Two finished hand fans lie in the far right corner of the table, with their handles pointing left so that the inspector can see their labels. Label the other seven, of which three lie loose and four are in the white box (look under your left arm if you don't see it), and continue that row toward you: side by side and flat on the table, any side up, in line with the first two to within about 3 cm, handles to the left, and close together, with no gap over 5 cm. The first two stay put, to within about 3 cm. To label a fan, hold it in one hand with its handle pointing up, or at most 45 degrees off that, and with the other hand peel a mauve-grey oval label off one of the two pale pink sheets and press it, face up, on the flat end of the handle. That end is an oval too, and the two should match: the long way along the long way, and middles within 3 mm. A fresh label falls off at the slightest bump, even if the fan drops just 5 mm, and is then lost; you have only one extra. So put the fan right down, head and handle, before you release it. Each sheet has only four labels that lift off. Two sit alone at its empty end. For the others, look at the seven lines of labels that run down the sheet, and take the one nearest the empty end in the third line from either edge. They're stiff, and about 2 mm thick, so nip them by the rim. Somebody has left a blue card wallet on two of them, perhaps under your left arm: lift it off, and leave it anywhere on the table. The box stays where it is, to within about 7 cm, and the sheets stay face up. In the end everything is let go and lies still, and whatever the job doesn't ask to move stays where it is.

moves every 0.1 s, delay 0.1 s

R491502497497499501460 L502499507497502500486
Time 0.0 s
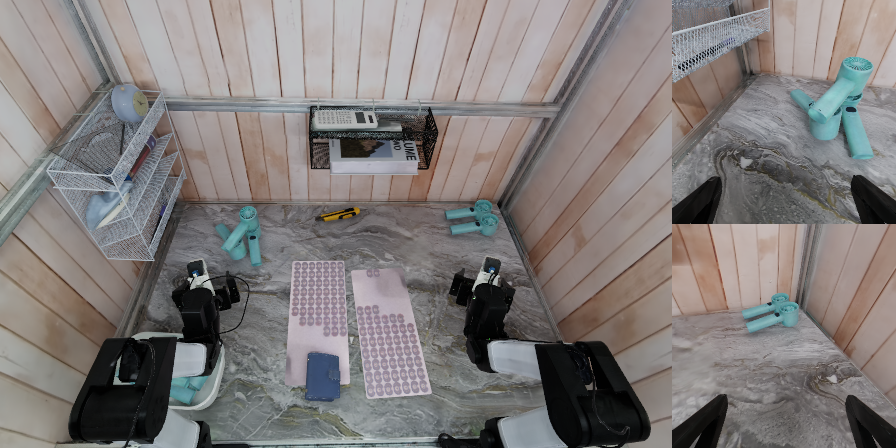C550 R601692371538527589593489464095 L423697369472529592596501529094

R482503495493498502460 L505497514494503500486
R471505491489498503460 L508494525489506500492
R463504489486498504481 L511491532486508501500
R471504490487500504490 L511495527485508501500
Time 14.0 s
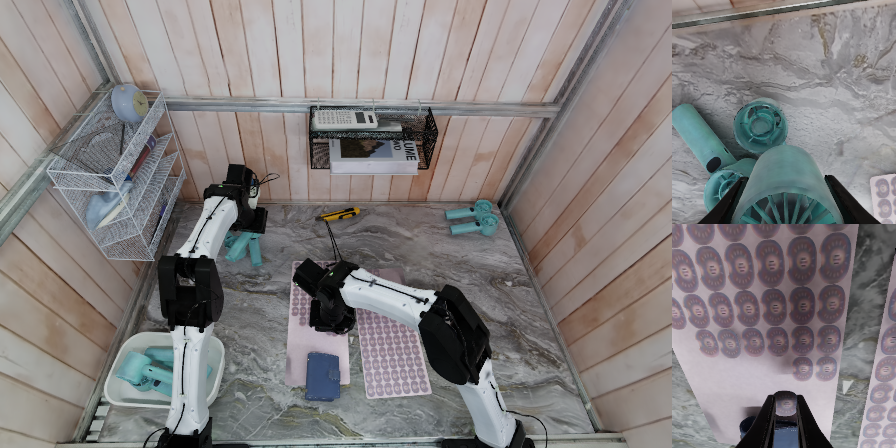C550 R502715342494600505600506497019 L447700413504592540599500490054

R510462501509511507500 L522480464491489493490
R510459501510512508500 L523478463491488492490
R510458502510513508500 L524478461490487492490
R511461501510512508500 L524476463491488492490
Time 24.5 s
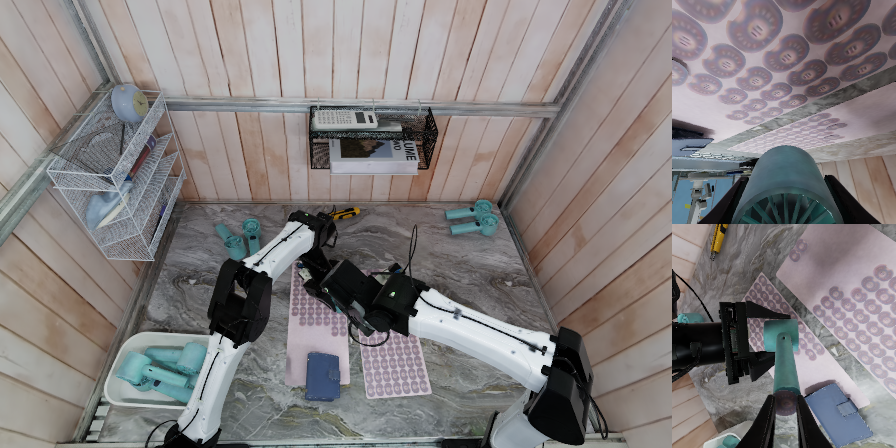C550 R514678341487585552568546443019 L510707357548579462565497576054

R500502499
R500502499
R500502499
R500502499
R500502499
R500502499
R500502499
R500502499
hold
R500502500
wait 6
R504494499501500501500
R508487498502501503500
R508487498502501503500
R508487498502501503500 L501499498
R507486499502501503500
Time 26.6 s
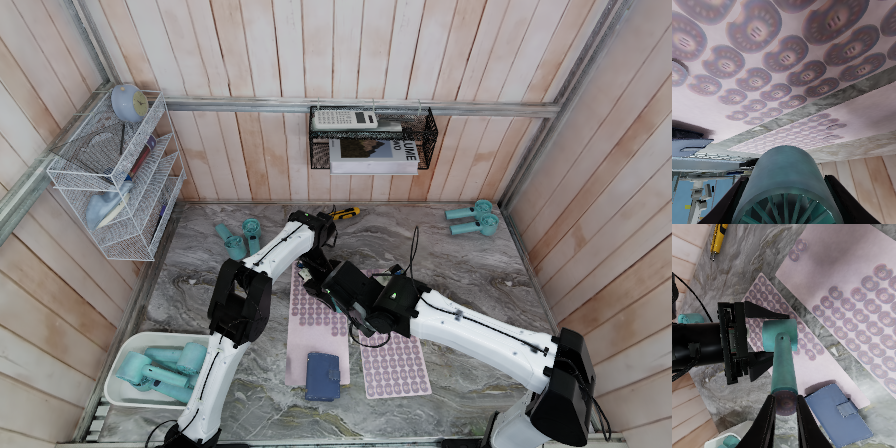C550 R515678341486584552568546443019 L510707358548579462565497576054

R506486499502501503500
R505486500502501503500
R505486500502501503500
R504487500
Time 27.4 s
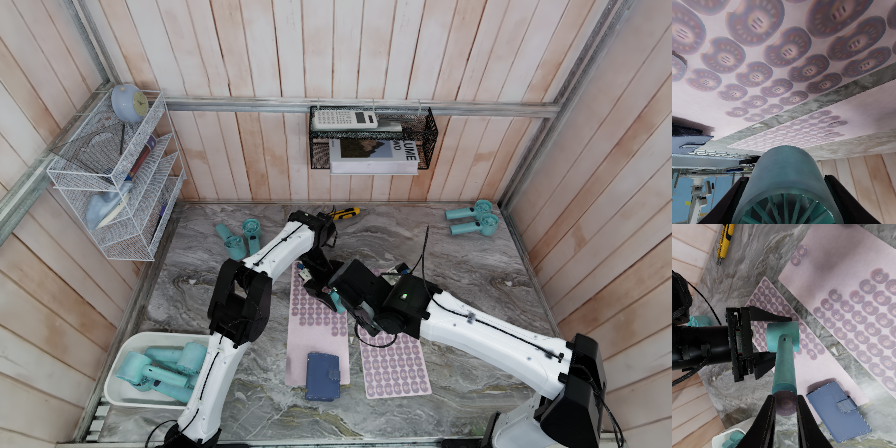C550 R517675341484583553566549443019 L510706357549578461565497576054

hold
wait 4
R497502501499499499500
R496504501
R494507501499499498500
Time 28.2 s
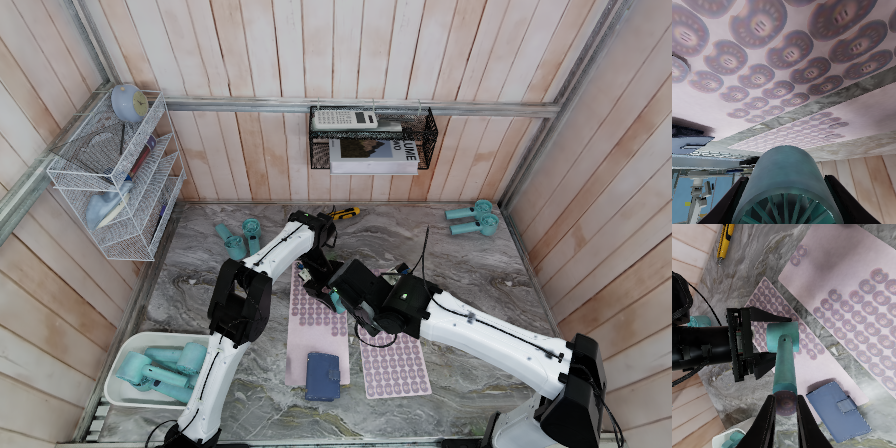C550 R517675341484583553566549443019 L510706357548579461565498576054

R494510501498499497500
R495509501498499498500
R496506501
R497503500
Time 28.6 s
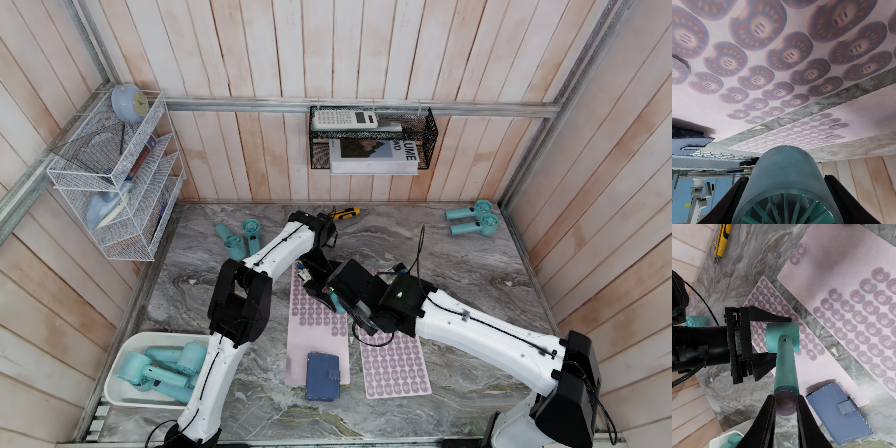C550 R516676341485584553567548443019 L510707357548579462565498576054

R497503499
R497503499
R497504499
R498503499
R498502499
hold
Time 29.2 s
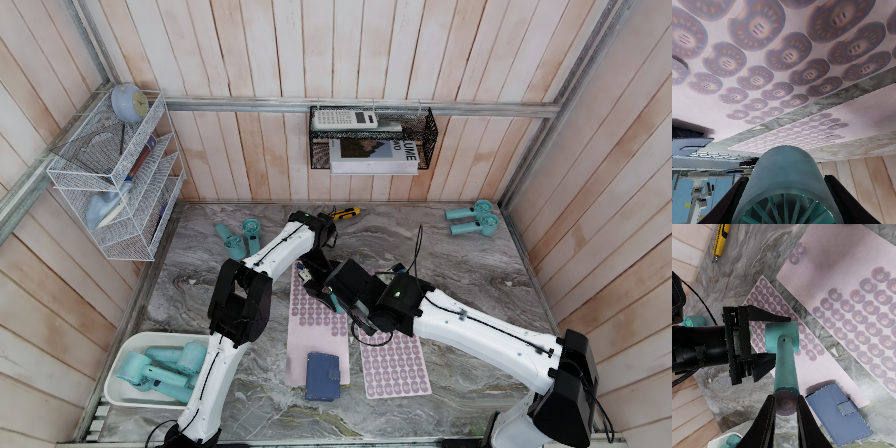C550 R516677341486584552567547442019 L510707357548579462565497576054

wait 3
R499502499500499499500
R499504498
R499504498
R499503499
R499503499
R500503499
R500503499
R500503499
R500503499
R500502499
R500503499
R501502499
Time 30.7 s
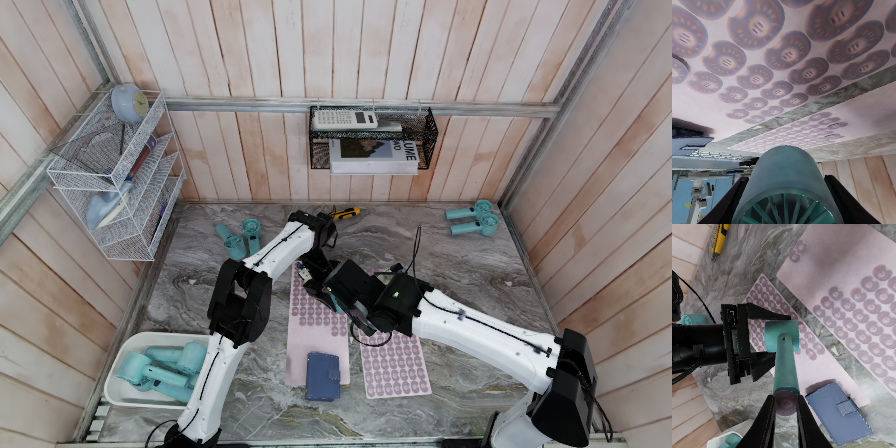C550 R515677341486584552567547443019 L510706357548579462565497576054

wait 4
R499500501500500499500
R497502501
R497502501
R498501501
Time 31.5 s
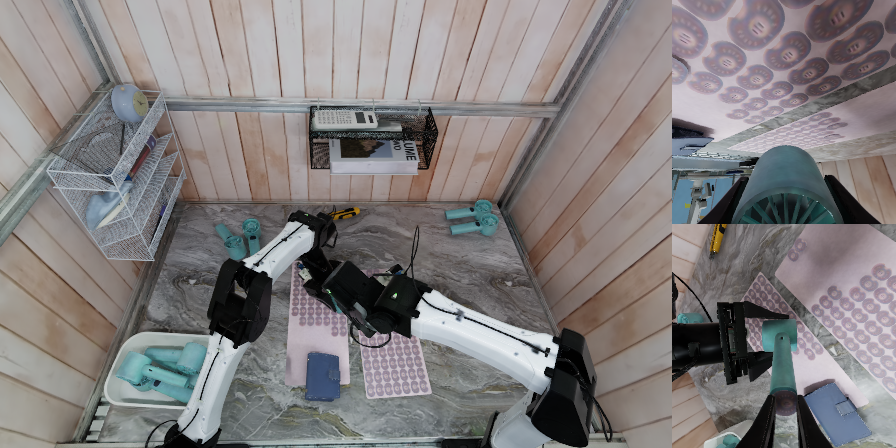C550 R515678341486585551568546443019 L510707357548579462565497576054

R498500501
R498500501
R498500501
R498500501
R498500501
R498500501
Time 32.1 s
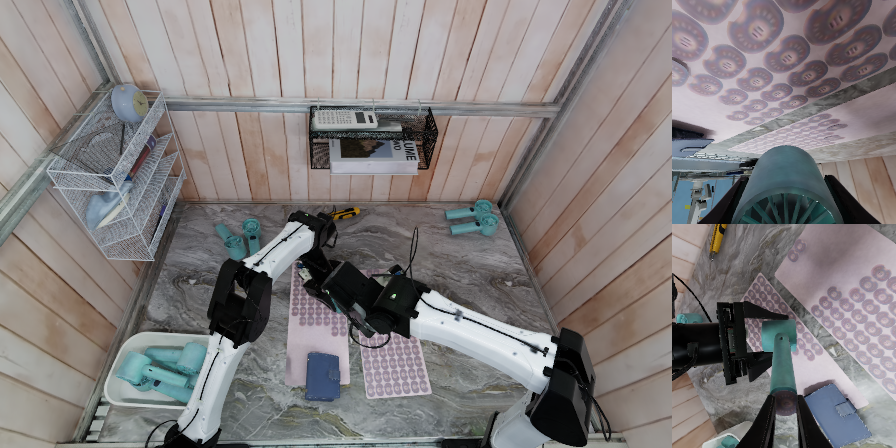C550 R515679341487585552568546443019 L510707357548579462565497576054

R498499500
R498499500
R498499500
R498499501
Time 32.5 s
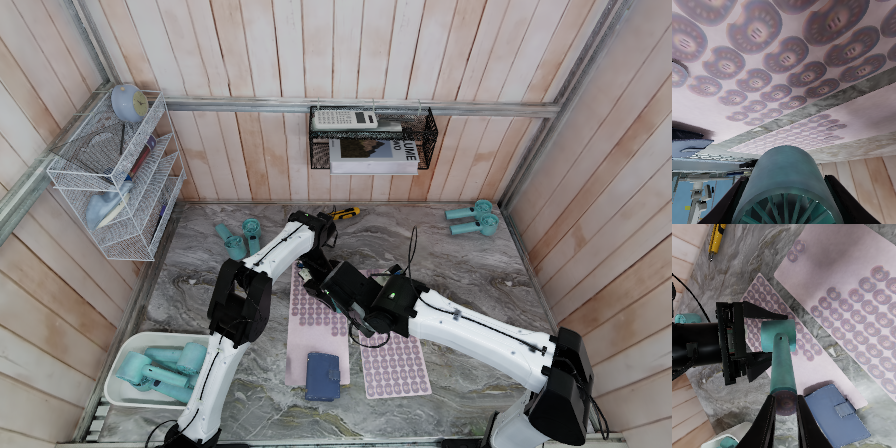C550 R515679341487585551569545443019 L510707358547580462565497576054

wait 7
R499499500500500501524
R499500500500500501524
R500500500499500500515
R503500498 L499502503
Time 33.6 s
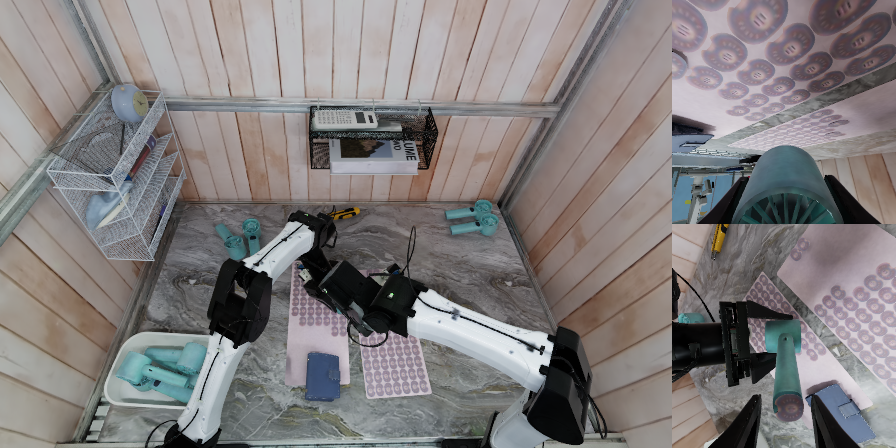C550 R514679342486584552568546443042 L510706356549578461565498576054

R504496496499500500500 L498503504
R506493494500499500500 L498503504
R507488490501498502500 L498503504
R508482487502498503500 L498502504
R509478485503497504500 L499502504
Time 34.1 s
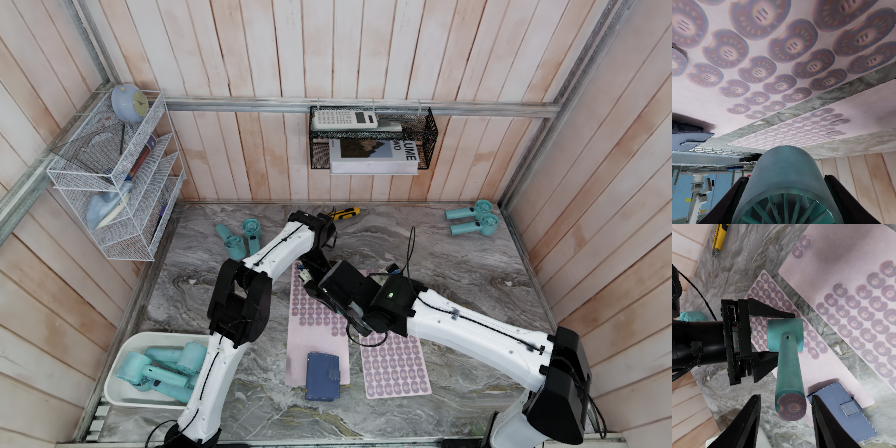C550 R513677341484584552568548444043 L510706356549578460565498576054

R511478484503497505500 L499502504
R514487489503499506515 L500501503
R514494495504499507515 L500501503
R514500503506500511508 L501500503
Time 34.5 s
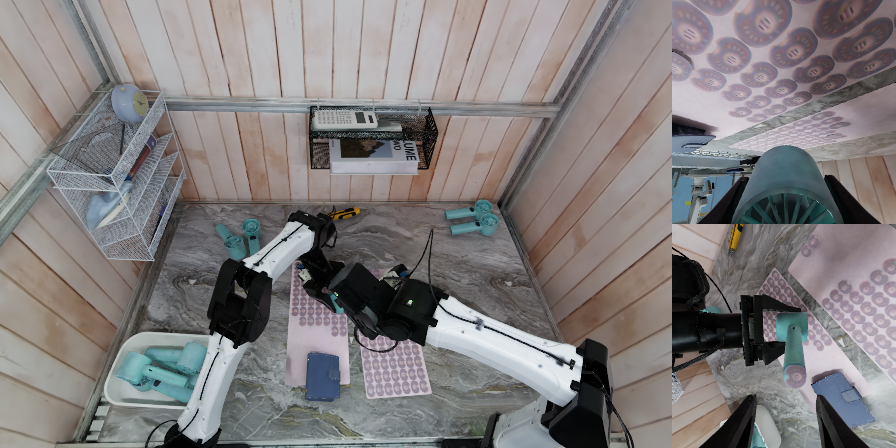C550 R515672338478581555566554447053 L510706357548579461565498576054

R512501510507501514500 L501500502
R512501516509502517500 L503498504502500497490
R509497519510502518500 L505498505503500495490
R507496519511501519500 L510494510506500490490
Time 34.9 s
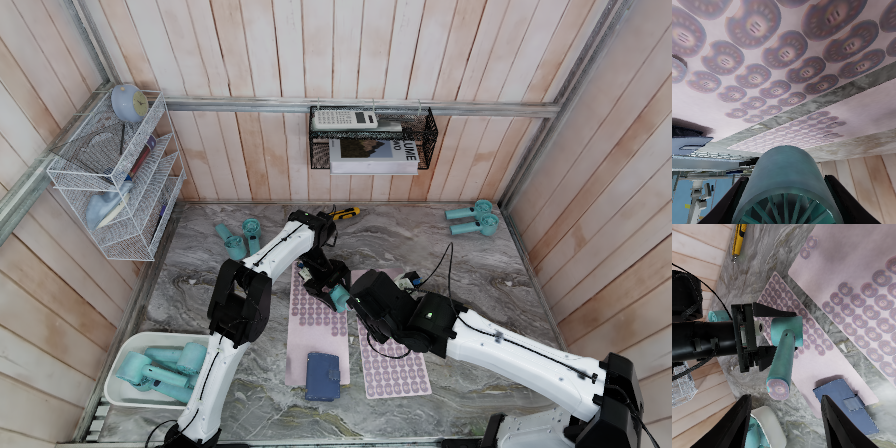C550 R519675339471576558558562448057 L510706358548579463565496576054

R505494519511500520500 L514490513508499486490
R505494519512500520500 L518486516510499481490
R505493519512500520500 L522482519512499478490
R505492519512500521500 L525480522514499476490
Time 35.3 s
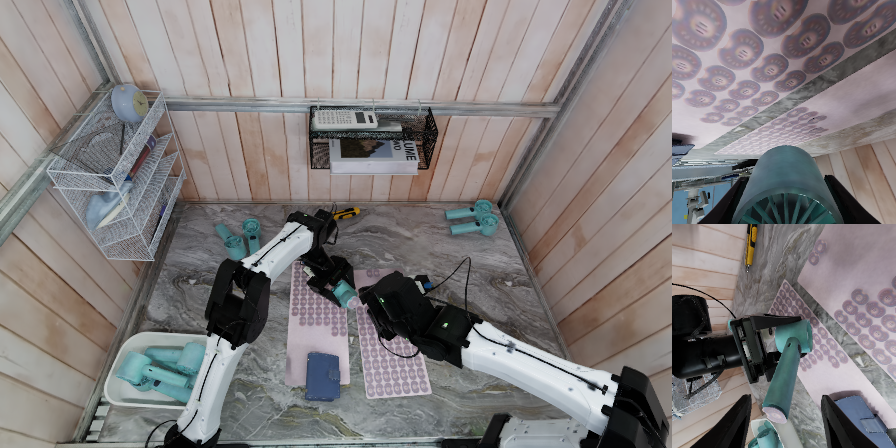C550 R523679344462566564546574451057 L514705361556577469564484575054

R505491519513500521500 L526479524515499474490
R505489519513500521500 L526479525515499474490
R504488518514500521500 L526477527515499473490
R504486518514500522500 L525476529516499473490
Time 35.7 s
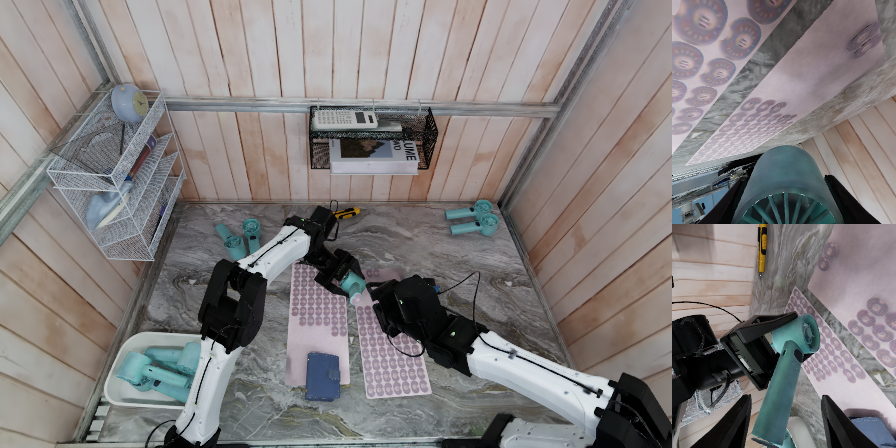C550 R527682350454555570532584455057 L521701367570568479558462572054

R505486518514500522500 L524474529516499472490
R506486518514500522500 L524472529517499472490
R505488517513500521500 L524469529518499472490
R502489511511500516500 L518471523515500478490
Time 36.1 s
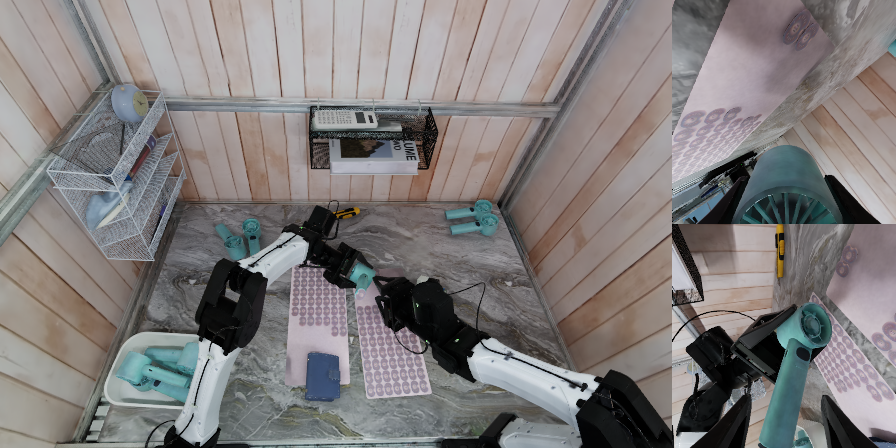C550 R530683355448540575515591462057 L527699373583555489547443567054

R501486509510499515500 L516470521514500479490
R502484508510499513500 L515471519514501480490
R505488508509500512500 L513475516513501481490
R504492504507500509500 L510480512510501485490
